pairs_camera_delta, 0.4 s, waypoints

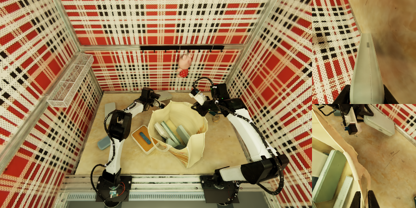R 224 17 752, -47 7 88, 66 -63 41, 9. L 18 -51 1031, 58 -21 79, -35 81 47, 36. Camera 886, -1 -63 -77

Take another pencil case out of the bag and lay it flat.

R: position x=+0 y=+0 z=+0 rotation rx=+0.0 ry=-0.1 rz=+0.0 grip=-9 | L: position x=-10 y=+45 z=+35 rotation rx=-1.6 ry=-0.2 rz=+0.5 grip=+33
